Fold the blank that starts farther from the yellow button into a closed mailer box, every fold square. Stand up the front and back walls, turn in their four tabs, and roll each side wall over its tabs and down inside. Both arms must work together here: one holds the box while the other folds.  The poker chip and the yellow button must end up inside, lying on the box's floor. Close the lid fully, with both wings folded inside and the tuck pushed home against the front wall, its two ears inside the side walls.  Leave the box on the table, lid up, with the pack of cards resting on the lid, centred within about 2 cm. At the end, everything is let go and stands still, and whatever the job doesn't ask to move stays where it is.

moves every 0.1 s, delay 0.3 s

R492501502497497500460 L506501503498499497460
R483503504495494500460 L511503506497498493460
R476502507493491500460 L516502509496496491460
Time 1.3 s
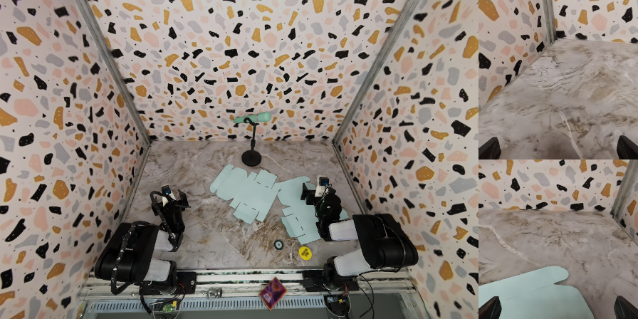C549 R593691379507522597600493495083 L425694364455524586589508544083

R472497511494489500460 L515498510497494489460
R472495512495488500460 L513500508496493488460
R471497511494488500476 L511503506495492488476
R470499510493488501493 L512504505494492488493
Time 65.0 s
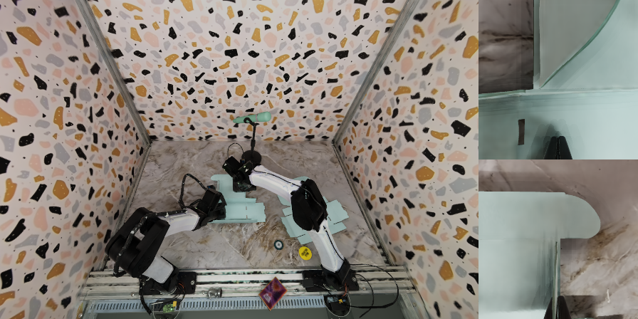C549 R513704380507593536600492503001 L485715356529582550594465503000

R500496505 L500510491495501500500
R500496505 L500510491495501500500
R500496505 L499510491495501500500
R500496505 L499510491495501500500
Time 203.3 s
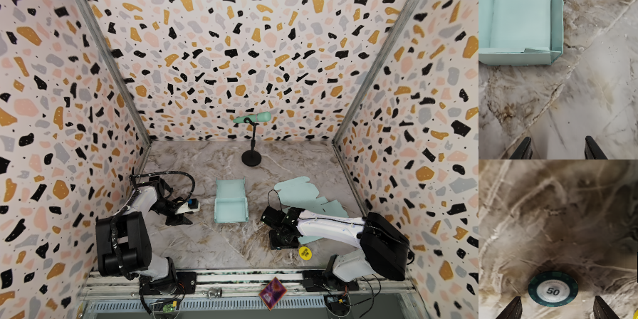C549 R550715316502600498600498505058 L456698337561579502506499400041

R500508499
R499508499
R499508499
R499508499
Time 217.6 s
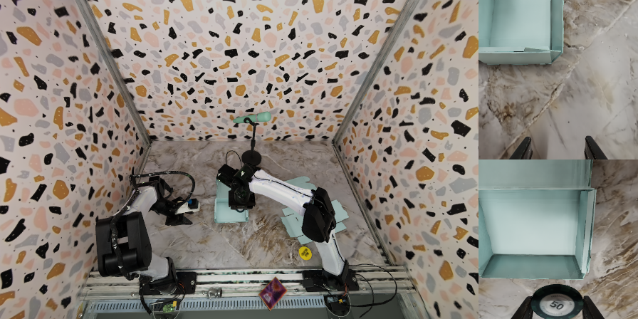C549 R505692349497600505600503505040 L456698337561579502506498400041

R492511508495500498500
R498516503495500498500
R503519500495500498500
R504521500495500498500
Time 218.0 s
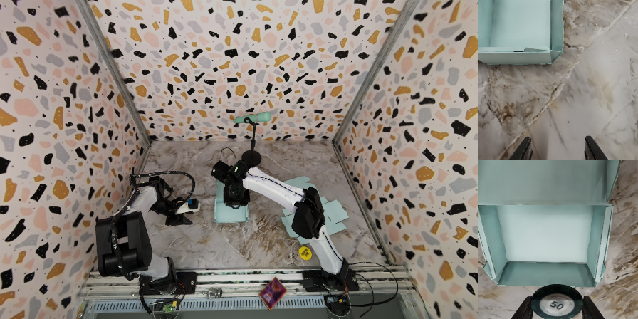C549 R500692352497600504600502505040 L456698337561579502506498400041

R503523500496500498500
R502522501496500499500
R501523501497500500500
R501519502497500500500
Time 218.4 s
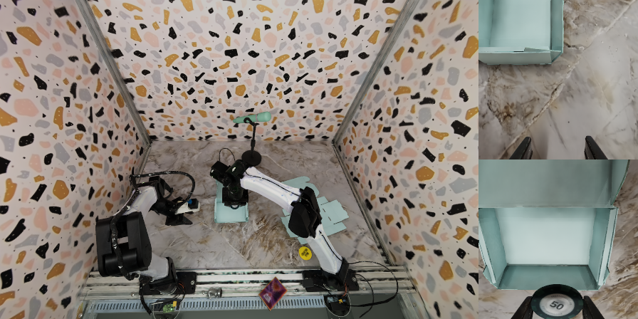C549 R501694351499600503600501505040 L456698337561579502506498400041

R501515502497500500500
R500510502
R500510502
R501510502
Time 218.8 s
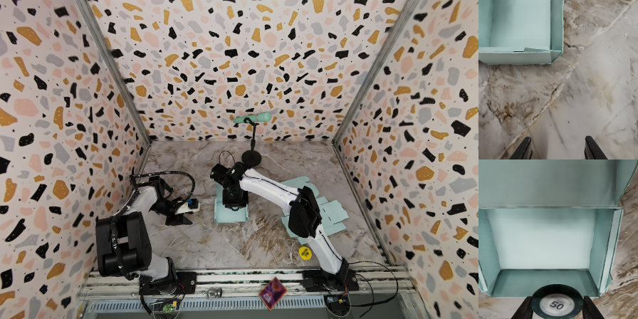C549 R501696351500600503600500505040 L456698337561579502506498400041

R501510502
R501510501
R501510500
R501509499
R500507498
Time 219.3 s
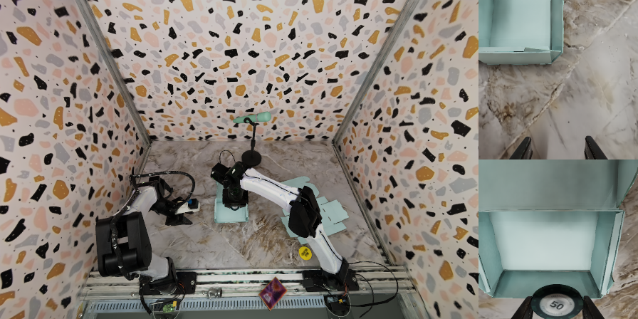C549 R501697352498600502600502505040 L456698337561579502506498400041

R501503499
hold
hold
hold
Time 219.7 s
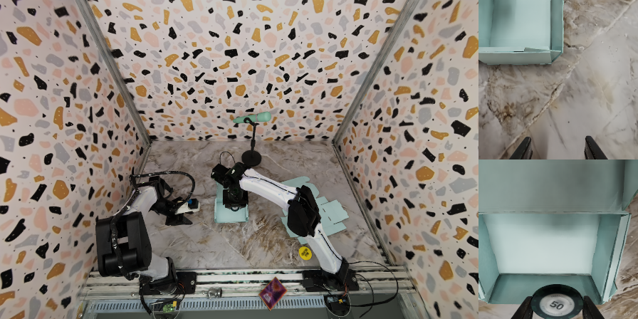C549 R501699352499600500600501505040 L456698337561579502506498400041

R501514502500499500500
R501529503
R501528503
R497526505
R493526507503499503500
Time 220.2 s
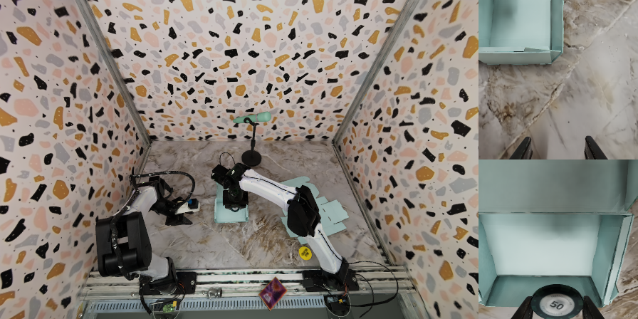C549 R502703351501600499600499506040 L456698337561579502506498400041

R494524505502499503500
R495520504
R495511505
R496503504
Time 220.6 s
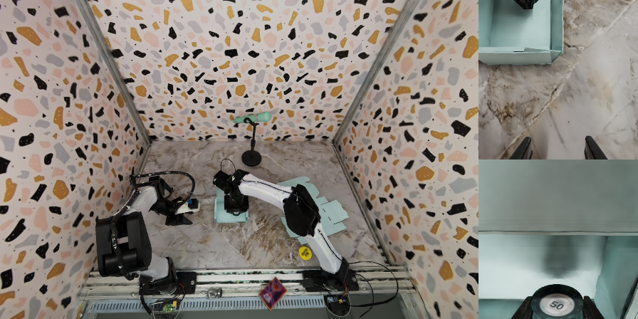C549 R503712351501600499600499507040 L456698337561579502506498400041

R497501503
hold
R500500501500500500514
R500500501500500500509
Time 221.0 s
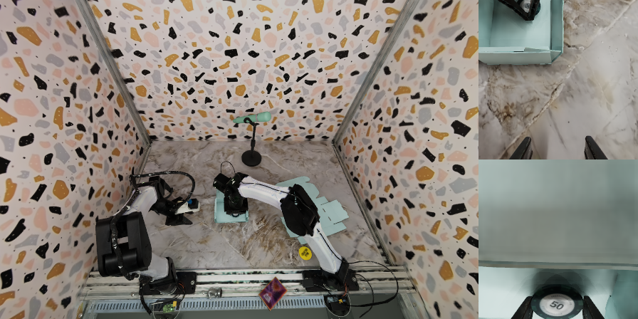C549 R502715352499600500600501507040 L456698337561579502506498400041

hold
hold
hold
hold
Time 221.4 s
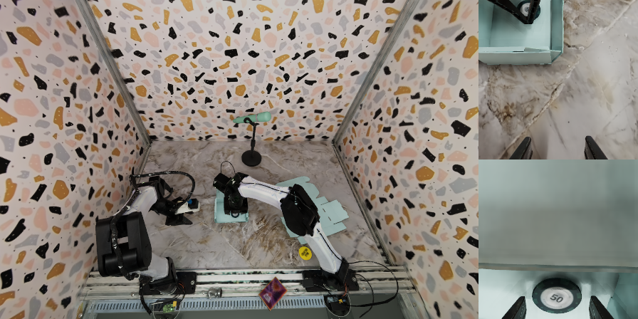C549 R502715352499600500600501507049 L456698337561579502506499400041

hold
R500487501
R500474503
R499460504
R500453503
R504452499
R507454495
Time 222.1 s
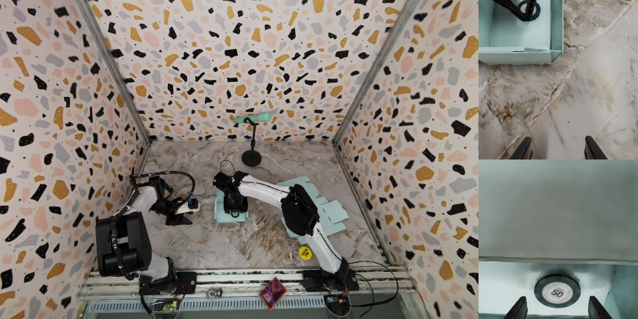C549 R501710354498600501600502507049 L456698337561579502506499400041

R519464487498500497500
R529475480498500496500
R537487476498499497500
R535484478500497500500
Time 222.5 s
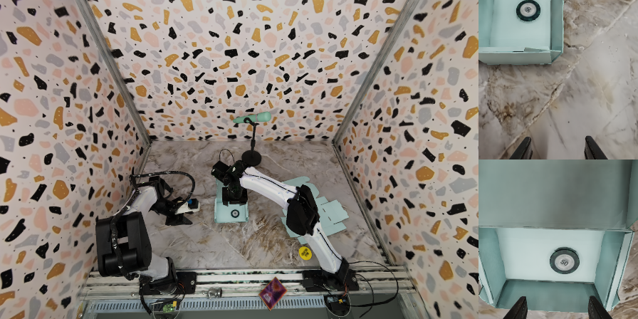C549 R500696355496600502600504507049 L456698337561579502506499400041

R529482483503496504500
R524485486505495506500
R523489486505494505520
R522491486504494505520
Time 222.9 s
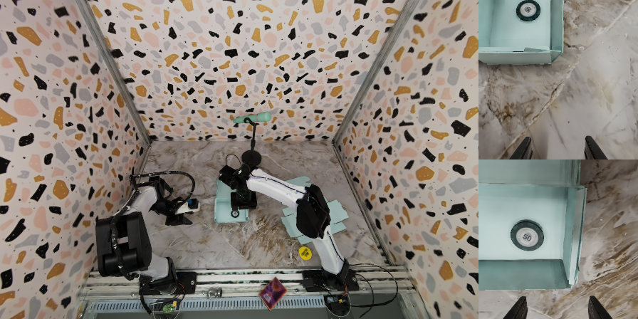C549 R513697346504600496600497509049 L456698337561579502506499400041

R522492487504494505511
R523493487504494505500
R524493486504494505500
R524493486504494504500
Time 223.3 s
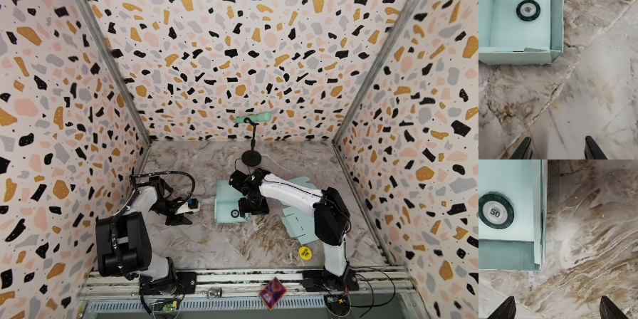C549 R523697340503600497599498515069 L456698337561579502506499400041

R524494486504494504500
R524495486504494504500
R526496485503494504500
R526496485503494503500
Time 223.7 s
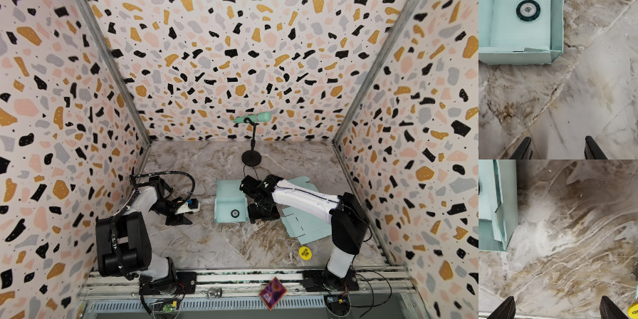C549 R532698335502600497598498519069 L456698337561579502506499400041

R525497485503494503500
R525498485503494503500
R529499482503493503500
R533500480503493503500
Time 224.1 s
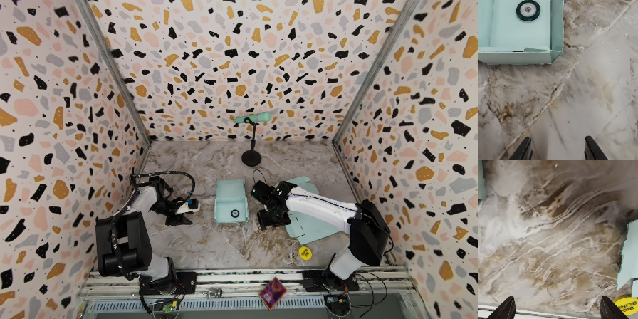C549 R541699329501600498597499524069 L456698337561579502506499400041

R535501478503492502500
R523499486502494502500
R520500488502494502500
R522501488501494501500
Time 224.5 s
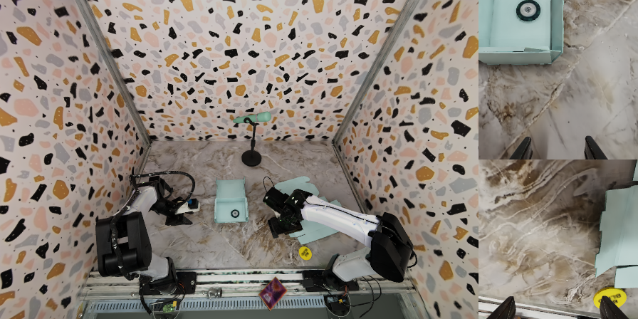C549 R552700323500600499596500530069 L456698337561579502506499400041

R528503482501494500500
R529502481501494501500
R520501486501495500500
R520502487500495500500
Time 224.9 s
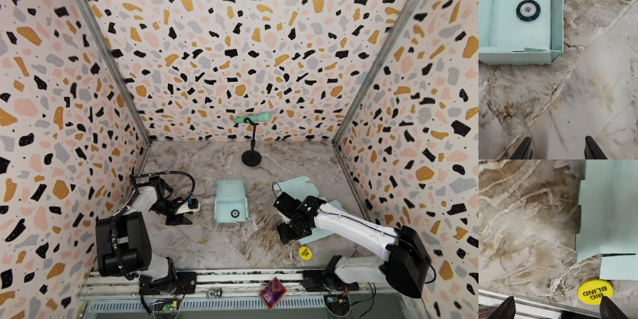C549 R559701319499600500594501534069 L456698337561579502506499400041

R519502488500495499500
R520503487500495499500
R514501489500496500500
R513501490500496499500
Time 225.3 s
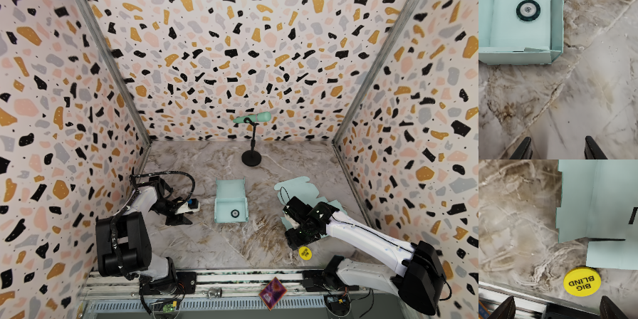C549 R566701315498600501592501538069 L456698337561579502506499400041

R512501491
R512501491
R512501492
R511502492500498499500
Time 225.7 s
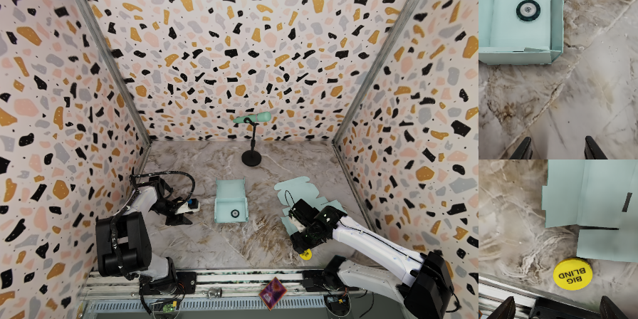C549 R569702313498600501591501541069 L456698337561579502506499400041

R511502492
R511502492500497499500
R508501494
R506501495
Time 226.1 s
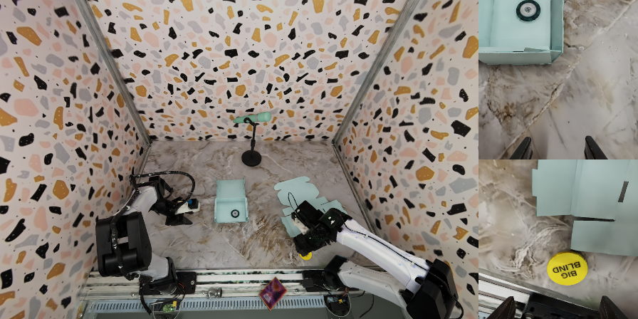C549 R572702311498600501591501542069 L456698337561579502506499400041

R504501496
R504501497
R503501497
R503501497
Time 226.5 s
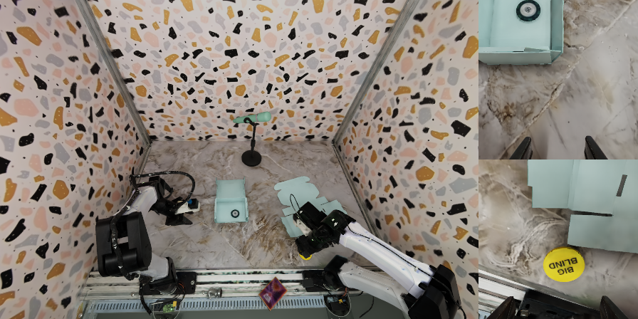C549 R573702311498600501590501543069 L456698337561579502506499400041

R503501497
R502500498
hold
hold
